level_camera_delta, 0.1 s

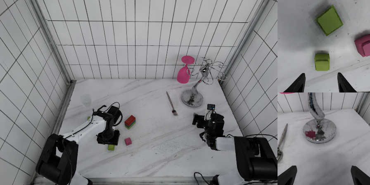R 385 819 525, 6 43 90, 100 3 -9, 94. L -146 837 362, -1 100 0, 100 1 -9, 53. Camera 897, 1 76 65, 100 -1 0

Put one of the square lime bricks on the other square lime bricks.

R500500500 L500504499499500500501
